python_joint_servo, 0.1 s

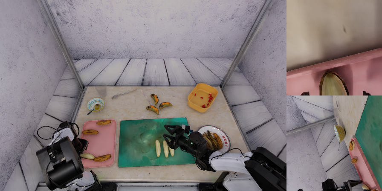R joints 42 76 15 49 -6 103, 259 -53 153, 67 72 -20, -32 3 -95, 58. L joints 31 85 43 -48 0 -46, 183 418 32, -1 -1 -100, 98 -21 -1, 51. Camera -133 63 888, 66 1 -75, 0 -100 -1
right.servo_j([0.727, 1.324, 0.254, 0.855, -0.101, 1.806])
right.gripper.move(0.058)
left.servo_j([0.549, 1.492, 0.743, -0.835, -0.005, -0.805])
left.gripper.move(0.051)

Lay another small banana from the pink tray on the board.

left.servo_j([0.549, 1.494, 0.719, -0.796, -0.005, -0.804])
left.gripper.move(0.052)
